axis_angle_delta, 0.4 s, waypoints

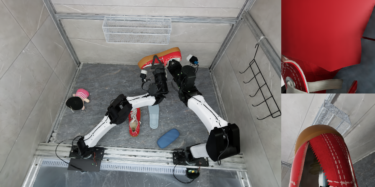R 441 -162 360, 96 29 -1, 14 -51 -85, 6. L 463 -83 342, 87 22 44, -49 25 84, 86. Camera -174 -27 938, 56 3 -83, 6 -100 0

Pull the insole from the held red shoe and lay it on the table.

right position: -0.7 0.2 0.5; rotation: -0.62 -0.52 0.58 4.3; gripper: 0.0
left position: 1.8 1.5 -1.7; rotation: 0.37 0.69 0.62 6.8; gripper: 4.5
